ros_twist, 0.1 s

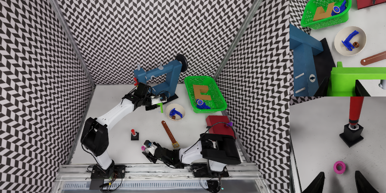R 122 74 40, 45 71 -54, 85 -53 0, 56. L 359 -6 217, 33 -68 -65, -92 -7 -40, 36. Camera -120 72 884, 63 1 -78, -1 -100 -2

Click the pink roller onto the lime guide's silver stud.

right_twist: {linear: {x: 0.008, y: 0.016, z: -0.025}, angular: {x: 0.03, y: -0.01, z: 0.01}}
right_gripper: {position: 0.056}
left_twist: {linear: {x: 0.000, y: 0.000, z: 0.000}, angular: {x: 0.00, y: 0.00, z: 0.00}}
left_gripper: {position: 0.000}
